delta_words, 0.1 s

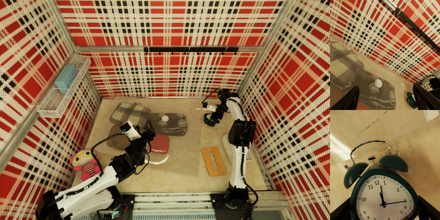R 355 841 613, -20 98 10, 46 1 89, 86. L -103 611 398, 2 7 100, 79 -61 3, 76. Camera 912, 1 78 63, 100 -1 0

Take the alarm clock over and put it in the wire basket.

R left 12 up 62 near 17 tipaway 3 cw 1 tipleft 2 close 11 L right 13 down 5 near 7 tipaway 3 ccw 4 tipright 7 open 1
